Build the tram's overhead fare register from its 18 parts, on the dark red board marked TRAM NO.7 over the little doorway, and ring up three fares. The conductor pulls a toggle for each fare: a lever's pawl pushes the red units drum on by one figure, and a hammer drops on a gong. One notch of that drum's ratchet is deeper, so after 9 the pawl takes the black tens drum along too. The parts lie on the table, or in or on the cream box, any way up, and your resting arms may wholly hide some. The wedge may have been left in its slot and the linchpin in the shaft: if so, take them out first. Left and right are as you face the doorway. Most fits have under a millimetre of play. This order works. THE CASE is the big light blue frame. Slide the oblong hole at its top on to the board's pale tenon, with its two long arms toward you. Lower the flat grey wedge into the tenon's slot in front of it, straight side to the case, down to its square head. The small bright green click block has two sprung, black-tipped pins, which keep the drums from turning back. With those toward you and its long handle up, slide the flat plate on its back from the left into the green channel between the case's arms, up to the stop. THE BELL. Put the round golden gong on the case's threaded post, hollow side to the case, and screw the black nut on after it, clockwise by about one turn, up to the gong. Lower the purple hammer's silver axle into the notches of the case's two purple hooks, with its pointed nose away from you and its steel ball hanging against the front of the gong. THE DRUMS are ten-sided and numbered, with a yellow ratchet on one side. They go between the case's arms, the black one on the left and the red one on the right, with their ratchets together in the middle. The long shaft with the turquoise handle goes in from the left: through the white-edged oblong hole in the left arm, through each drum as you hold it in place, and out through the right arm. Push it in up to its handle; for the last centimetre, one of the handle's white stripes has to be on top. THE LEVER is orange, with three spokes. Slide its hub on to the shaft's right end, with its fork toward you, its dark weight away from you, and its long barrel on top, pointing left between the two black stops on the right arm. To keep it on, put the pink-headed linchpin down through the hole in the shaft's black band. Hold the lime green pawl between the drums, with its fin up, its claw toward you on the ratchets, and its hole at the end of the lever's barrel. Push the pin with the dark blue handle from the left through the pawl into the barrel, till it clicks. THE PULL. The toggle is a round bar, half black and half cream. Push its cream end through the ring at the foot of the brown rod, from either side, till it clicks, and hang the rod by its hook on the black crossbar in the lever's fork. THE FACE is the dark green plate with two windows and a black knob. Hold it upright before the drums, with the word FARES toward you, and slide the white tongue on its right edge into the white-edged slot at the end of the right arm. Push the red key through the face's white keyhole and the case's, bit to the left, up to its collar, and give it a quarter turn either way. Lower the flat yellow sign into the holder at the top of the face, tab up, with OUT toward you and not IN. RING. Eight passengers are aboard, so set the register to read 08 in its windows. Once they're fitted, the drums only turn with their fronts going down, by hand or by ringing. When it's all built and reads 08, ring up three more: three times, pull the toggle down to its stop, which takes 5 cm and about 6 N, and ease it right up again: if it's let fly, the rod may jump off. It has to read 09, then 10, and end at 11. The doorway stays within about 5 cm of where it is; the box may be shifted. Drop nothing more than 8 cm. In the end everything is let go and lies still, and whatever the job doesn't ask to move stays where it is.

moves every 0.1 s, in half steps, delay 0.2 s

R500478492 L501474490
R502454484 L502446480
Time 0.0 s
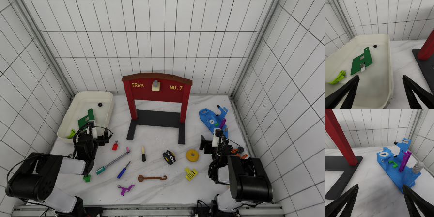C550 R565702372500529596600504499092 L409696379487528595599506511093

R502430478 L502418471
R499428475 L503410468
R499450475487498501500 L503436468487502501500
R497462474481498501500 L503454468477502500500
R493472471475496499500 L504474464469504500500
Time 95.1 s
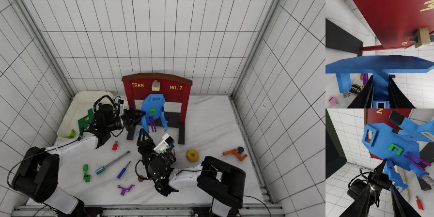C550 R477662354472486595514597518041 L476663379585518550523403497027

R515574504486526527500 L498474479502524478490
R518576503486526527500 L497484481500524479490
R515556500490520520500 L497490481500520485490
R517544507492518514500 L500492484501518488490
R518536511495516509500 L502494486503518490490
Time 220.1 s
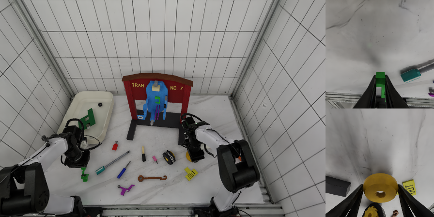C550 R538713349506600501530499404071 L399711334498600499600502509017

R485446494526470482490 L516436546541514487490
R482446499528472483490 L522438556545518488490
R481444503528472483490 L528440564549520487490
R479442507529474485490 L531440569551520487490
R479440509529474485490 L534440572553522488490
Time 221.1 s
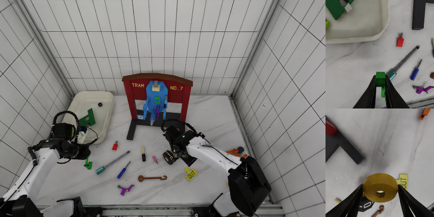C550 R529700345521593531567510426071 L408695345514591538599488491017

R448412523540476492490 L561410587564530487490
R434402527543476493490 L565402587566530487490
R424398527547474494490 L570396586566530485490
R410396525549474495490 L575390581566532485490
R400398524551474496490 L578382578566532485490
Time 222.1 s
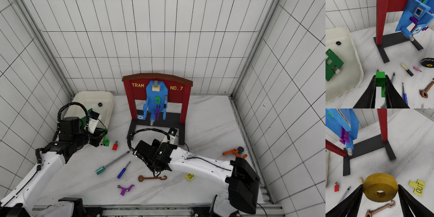C550 R502682345515569571591517464071 L430676364543558569588490454017

R398432515539484509490 L556406536546520486490
R421438515532490511490 L543416531539516488490
R419444517532490511490 L540424528534514489490
R412446517532490511490 L537426525534514489490
R394450514535486510490 L542422522534514489490
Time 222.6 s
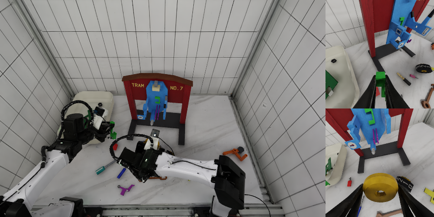C550 R486677346508556582596518479071 L438669369553545572582494444017

R414452511528490512490 L534426520532512488490
R416458518530490511490 L532428519530512488490
R414462526533490509490 L532428519530512488490
R414466526531490509490 L533432517530512490490
R419476531532492505490 L525436513527510491490
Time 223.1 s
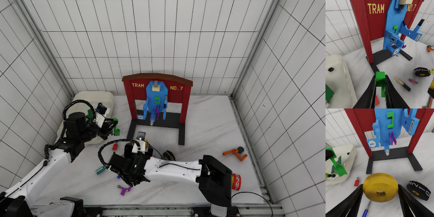C550 R474678347503546589598516489071 L443665371557538573579496439017

R429478540532494503490 L518440511523506492490
R442484550533496501490 L512444510521504493490
R458492555532498496490 L512446510521504493490
R481494559531500494490 L509446511521504493490
R494490565529502493490 L509446511521504493490
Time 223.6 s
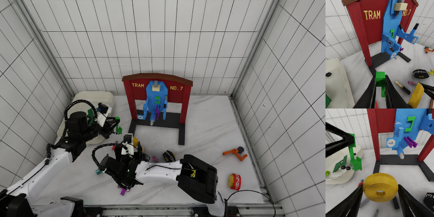C550 R461684352498532595600506500071 L445663371560534572577497437017

R511482563528504495490 L510452509518504495490
R518478563528504495490 L508458508516504496490
R533474559529504493490 L505466505511502497490
R542470557527506493490 L503474505507500498490
R556464553527506493490 L501488502
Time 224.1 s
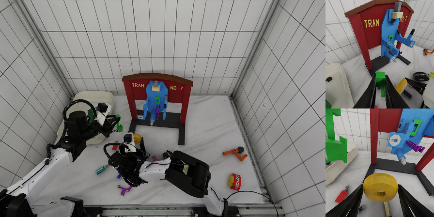C550 R465692363503520598599488499071 L446659372562528573576499436017

R556456547528506495490
R540452536525504501490 L498504499
R530450527522504504490 L498504499
R523448523521502508490 L498504499
R525452522519502507490 L498504499
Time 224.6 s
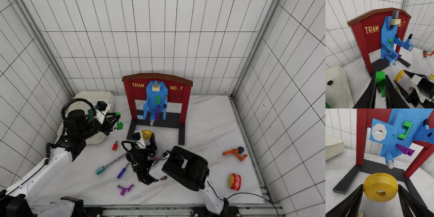C550 R479695371510510599596471493071 L447656373563525574576500435017

R525456522518502509490 L498504499
R512460516515500513490 L498504499
R499462518513498514490 L498504499
R492462523512496516490 L498504499
R490466528512496518490 L498504501
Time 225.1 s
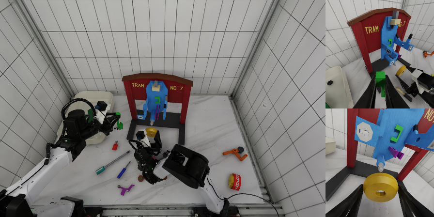C550 R485693373513505599593466489071 L447656373563525574576500435017

R489466530512494518490
R485464531511494520490
R479458531511492520490
R476458527511492522490
R476460520511492520490
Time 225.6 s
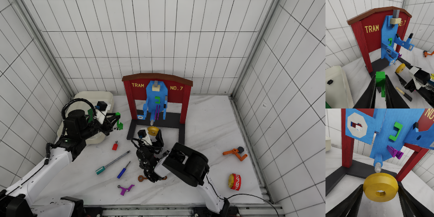C550 R487693376515504599593465487071 L447657373562526574576500435017

R477464514510492517490
R477466514510492517490
R479466515510492517490
R477466514510494517490
R482468512510494517490
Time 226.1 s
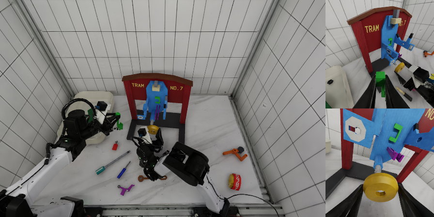C550 R487693377515503599593466487071 L447657373562526574576500436017

R490476507507496512490
R497488503504498509490
R499494502
R500496500
R500496500
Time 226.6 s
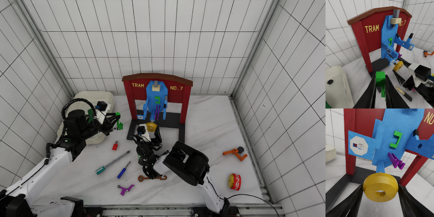C550 R484689378512501599595472489071 L447657373562526574576500436017

R500496500
hold
hold
hold
hold
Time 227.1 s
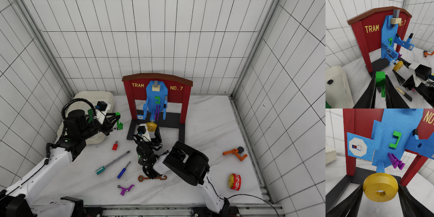C550 R484689379512501599596474489071 L447657373562526574576500436017

R501498504
R503498511501498498490
R504500516
R503502519
R501502513
R496504507
R496508501
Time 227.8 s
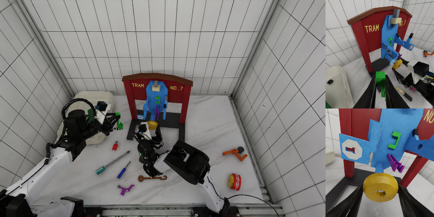C550 R485688381512500599596475488071 L447657373562526574576500436017

R496508499
R498508499
R498508499
R498508499
R498508499
R500508500
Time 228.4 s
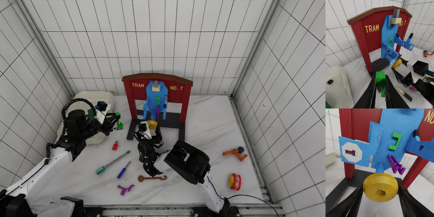C550 R485688381511500599596475489071 L447657373562526574576500436017

R500506500
hold
hold
hold
hold
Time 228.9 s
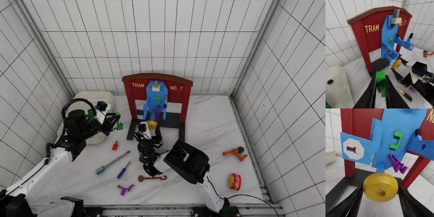C550 R485689381511500599596474490071 L447657373562526574576500436017

R500502500
R501502502
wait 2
R501498504
R501498504
R501498504
R499498504
R499498504
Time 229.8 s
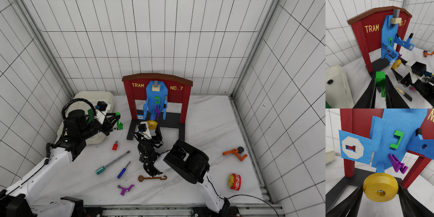C550 R485689382511501599596473490071 L447657373562526574576500436017

R499500504
R501500504
R501502504
R501500504
hold
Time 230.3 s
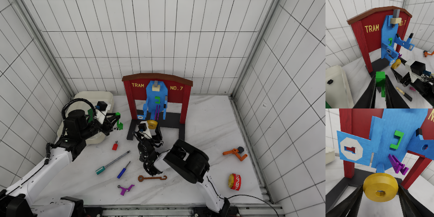C550 R485689382511500599596474490071 L447657373562526574576500436017

R499500504
hold
hold
R501502502
R501504502
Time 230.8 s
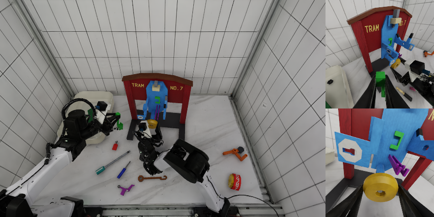C550 R485688383511500599596474490071 L447657373562526574576500436017

R501504504
R499502504
R499502504
hold
hold
R499500504
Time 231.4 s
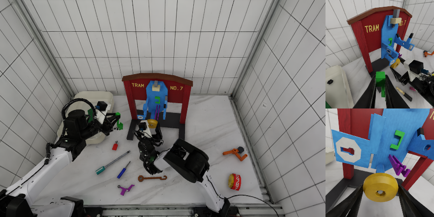C550 R485689384511500599596474490071 L447657373562526574576500436017

R502500509
R501500511501500498490
R502500509
hold
hold
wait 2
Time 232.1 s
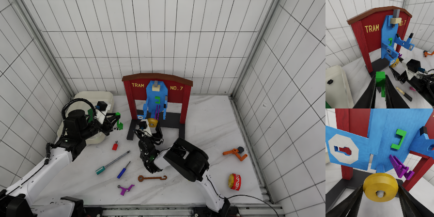C550 R485689386511500599596473490071 L447657373562526574576500436017

R500498506
R503498513
R503498518
R505498520
R502498515
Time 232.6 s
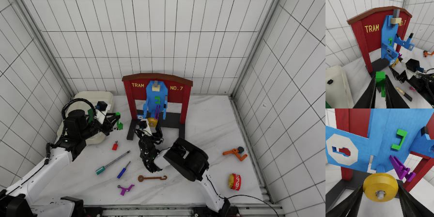C550 R485689387511500599596473489071 L447657373562526574576500436017

R500498515
R502498515
R501500513
R502500509
R500500506
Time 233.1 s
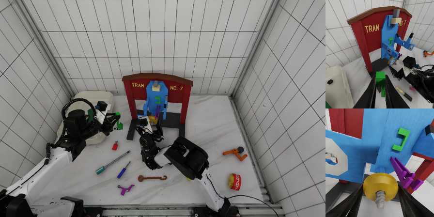C550 R486689390511500599596473489071 L447657373562526574576500436017

R498500506
R498500506
R498500506
R498500506
R498500506
R499500504
R499500504
R499500504
R499500504
R499500504
R499500504
R499500504
R499500504
R499500504
R499500504
R499500504501498498522
R499500504501498498522
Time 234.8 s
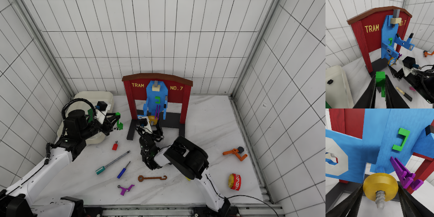C550 R486689390511500599596473489071 L447657373562526574576500436017

R501500504501498498520
R501504496
R500504492
R500504492
R500504492
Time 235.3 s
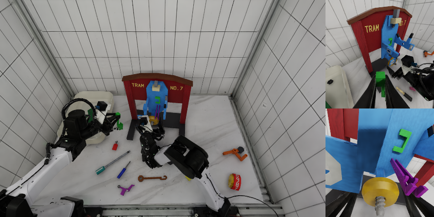C550 R486688391510499599596473490091 L447657373562526574576500436017

R502504494
R504504495
R501500496
hold
R501496498
R501496498
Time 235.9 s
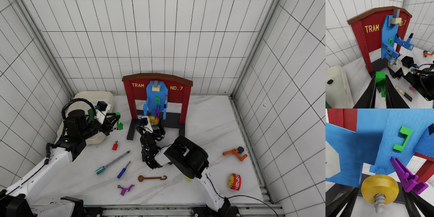C550 R486689391510500599595472490091 L447657373562526574576500436017

hold
hold
R497496482 L508486500504496501490
R495494467 L516474500505490504490
R493494457 L529450502512480503490
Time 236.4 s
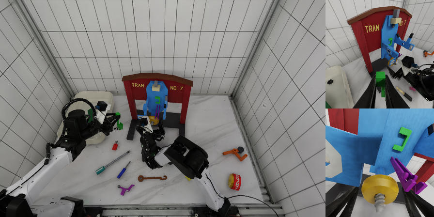C550 R486689391510500599596472490091 L447657373562526574576500436017

R496486455 L532426503513472504490
R504476472502504507500 L516440502510472501490
R513470468504502509500 L508436502511466499490
R521468462504498509500 L508440502509462498490
R520470464503496511500 L508446500507466498490
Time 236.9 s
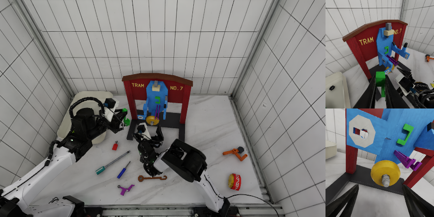C550 R483693383508502600595468493091 L456648372559522578579506438017

R526472474501490513500 L515438504509464496490
R536472483500486515500 L516442511508460494490
R534472489500486515500 L513458514505462495490
R528472495498484516500 L524470525505462491490
R521474500497482518500 L530478540507458490490
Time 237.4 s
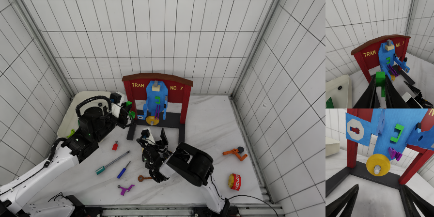C550 R489693375503504600595467498091 L464635371546513588588509453017

R519478499496482515500 L532476542508460488490
R516484500492480512500 L532488548511460484490
R515488500490480512500 L524494556514460481490
R513490499491482510500 L515496552514464481490
R513492497489480511500 L511508549511470482490
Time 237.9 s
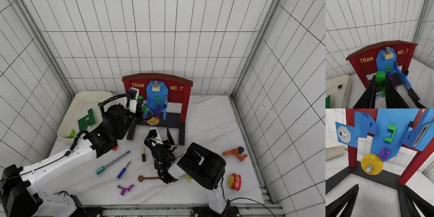C550 R495690374494507600596473508091 L475633378530509595595508470017

R513494497487476511500 L506508545512472480490
R516496496484474512500 L500506546512476480490
R514494496482474514500 L496512545511478484490
R508498492479472515500 L493516540508484488490
R509502490475472514500 L492514535507488490490
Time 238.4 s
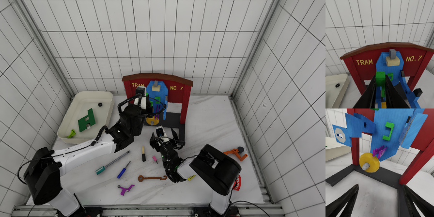C550 R499690373482513597595478521091 L480639388515502599599502485017

R507504490473472513500 L490514535504492493490
R505506489471472515500 L490518537504494495490
R504506487471472515500 L492522537504494495490
R504508485469472514500 L496526536
R502508484469472516500 L498528537
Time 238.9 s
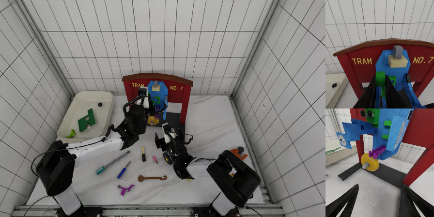C550 R502688373467522592593489536091 L480644394510499599599499490017

R502504484469474516500 L500526537
R500498485468474518500 L499514527
R497490489470476519500 L500506516
R495478495471476521500 L498500508
R493472496473478522500 L498498506
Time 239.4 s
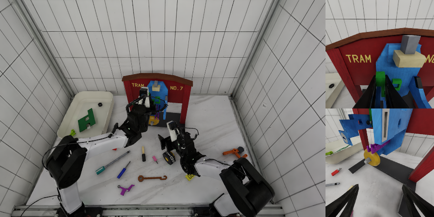C550 R505689371453533582587503549091 L480649400508499600600499492017

R494468498473478524500 L498502506
R496466499473480524500 L498502506
R495466509473480524500 L498504506
R494466513475482522500 L499504504
R492472512480484519500 L499506502
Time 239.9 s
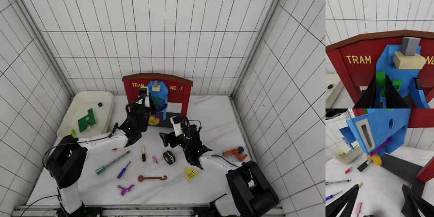C550 R505687372443539572581518555091 L480649400509498600600498491017

R491490510482488514500
R493502509485490508500
R494498513488494507500
R497490520492496506500
R498486522494496507500
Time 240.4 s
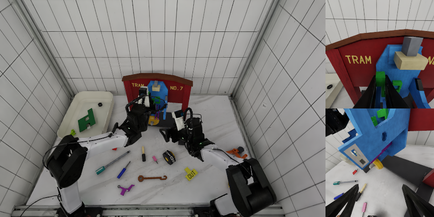C550 R505684375434540563575530559091 L480649401509498600600497491017

R500486523494498507500
R502490515494498507500
R500490508495498505500
R500490506496498505500
R500488506
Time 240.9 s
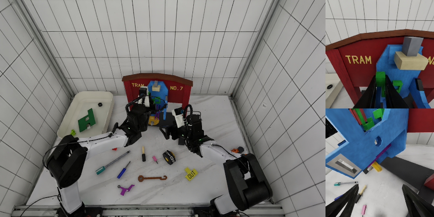C550 R504684378432541562574533559091 L480649401509498600600497491017

R500488506
R502488507
R502490507
R501496502
hold
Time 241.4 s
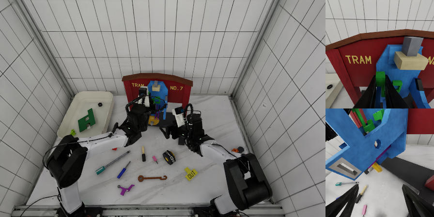C550 R504683378431540561573534560091 L480649401509498600600497491017

hold
hold
hold
hold
L500500506
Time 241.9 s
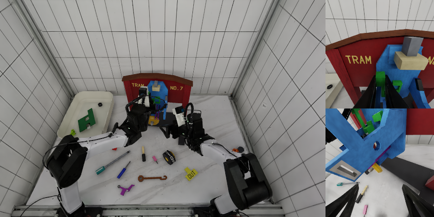C550 R504683378431540560572535559091 L480649401509498600600497491017

L501500511498502501490
L502498515
L503492518
L505488512
L504490507
L503494503
L503494503
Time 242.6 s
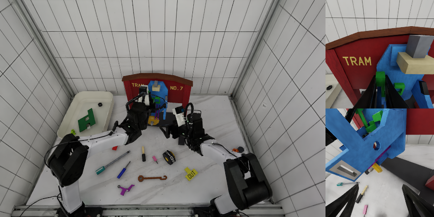C550 R504683378431540560572535559091 L480649403509499600600498491017

L503494503
L503492503
L502494501
L502496501
hold
hold
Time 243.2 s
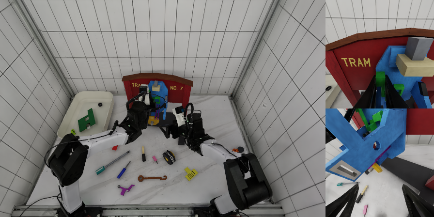C550 R504683378431540560572535559091 L480649403509499600600498491017

L504498499
L507498498
L507498496
L507500496
L507502496
L507502496
L507502496
L507502496
L505502497
L507500498
L505500497
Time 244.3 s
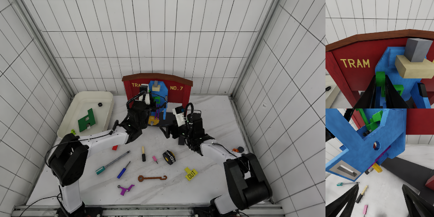C550 R504683378431540560572535559091 L481649404510499600600498490017

L503498497
L502498499
hold
hold
L502500499
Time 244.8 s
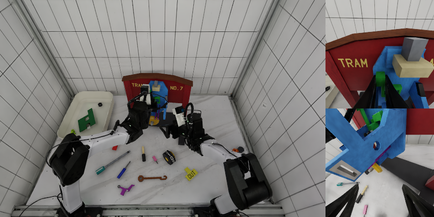C550 R504683378431540560572535559091 L482649403510499600599498490017

L505500497
L507500498
L509500498
L506500500
L504500499
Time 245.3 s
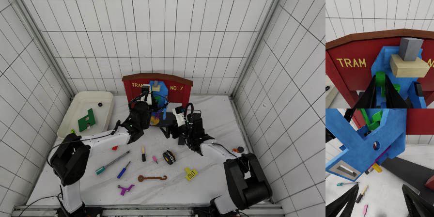C550 R504683378431540560572535559091 L483649403510499600600498490017

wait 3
L509500498499502502490
L518500497
L524500496499504502490
L524500496500506500490
L518500497
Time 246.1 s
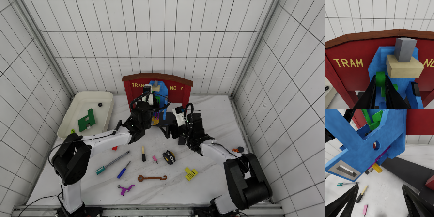C550 R504683378431540560572535559091 L485649403510499599599498490017

L516502496
L518502497
L516502496
L516502496
L509500496500504500490
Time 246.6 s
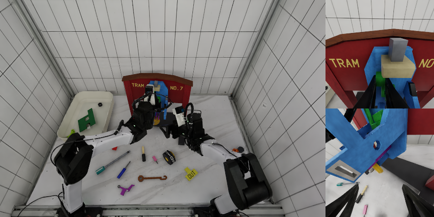C550 R504683378431540560572535559091 L486649403510499600599498490017

L504500499500502500490
L502500501
hold
hold
hold
L504500499
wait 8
L502500499500500500529
L502500499500500500529
L502500501500500500524
hold
L495504503
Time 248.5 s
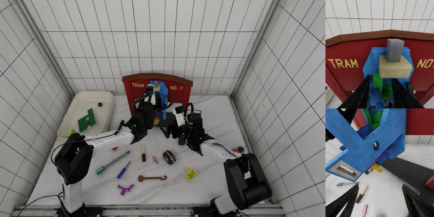C550 R504683379431540560572535559091 L487648403510499599599498489044

L493504502
L493504502
L494502500
L494502500
L496502501
L496502501
L496502501
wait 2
L496498486
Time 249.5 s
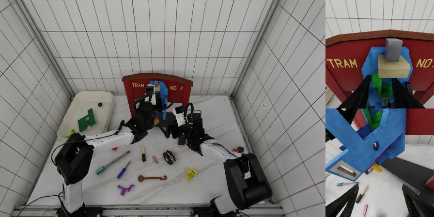C550 R504683379431540560572535559091 L487648403510499599599498489045

L490492475
L488494461
L489490449
L488474439
L487464436508500494500
